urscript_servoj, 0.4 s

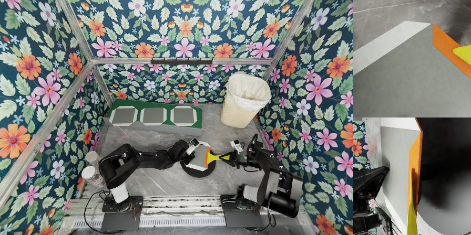R joints -22 71 31 -51 -63 -6, 201 -226 116, 32 82 -47, -9 -46 -88, 7. L joints -57 99 46 18 1 0, 250 -74 89, 43 -68 -59, -84 -54 0, 0. Camera -146 42 898, 64 -2 -77, -2 -100 1
servoj([-0.3846, 1.2405, 0.5422, -0.8839, -1.0996, -0.1019]) # right
rq_move(236) # right
servoj([-0.9890, 1.7350, 0.8039, 0.3099, 0.0159, 0.0042]) # left
rq_move(255) # left

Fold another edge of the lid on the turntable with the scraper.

servoj([-0.4632, 1.2245, 0.4767, -1.2691, -1.0445, -0.5556]) # right
rq_move(255) # right
servoj([-0.9935, 1.7455, 0.8093, 0.2627, 0.0370, 0.0131]) # left
